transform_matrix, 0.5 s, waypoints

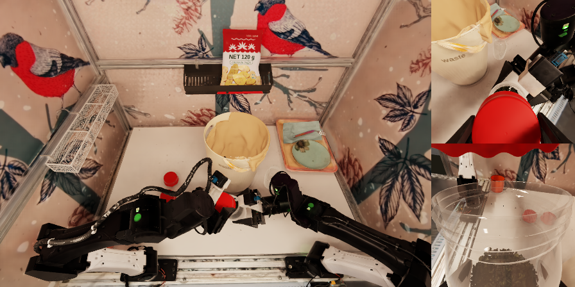R 141 -10 218, 2 93 -38, 99 3 13, 70. L 117 41 330, 50 -62 -61, -72 -68 10, 64. Camera -121 60 889, 64 -1 -77, -2 -100 0
right matrix: -0.130 0.991 0.025 0.141 0.378 0.026 0.925 -0.010 0.917 0.129 -0.378 0.218; gripper: 0.070
left matrix: 0.479 -0.723 0.497 0.117 -0.392 -0.683 -0.616 0.041 0.785 0.100 -0.611 0.330; gripper: 0.064

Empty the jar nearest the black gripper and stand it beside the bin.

right matrix: -0.132 0.991 0.022 0.140 0.377 0.029 0.926 -0.010 0.917 0.130 -0.378 0.218; gripper: 0.030
left matrix: 0.478 -0.718 0.506 0.118 -0.378 -0.688 -0.620 0.040 0.793 0.105 -0.600 0.332; gripper: 0.023
